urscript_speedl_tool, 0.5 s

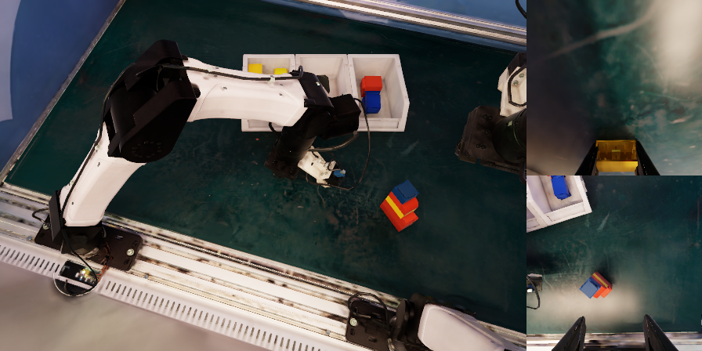R 314 452 258, 10 94 33, 95 0 -30, 49. L 37 683 354, -14 99 8, -44 1 -90, 31. Camera 699, -1 90 44, 100 1 0

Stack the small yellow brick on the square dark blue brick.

speedl(in_tool([0.000, 0.000, 0.000, 0.00, 0.00, 0.00]), a=5) # right
rq_move(126) # right
speedl(in_tool([-0.019, 0.000, -0.080, 0.01, 0.11, -0.22]), a=5) # left
rq_move(255) # left
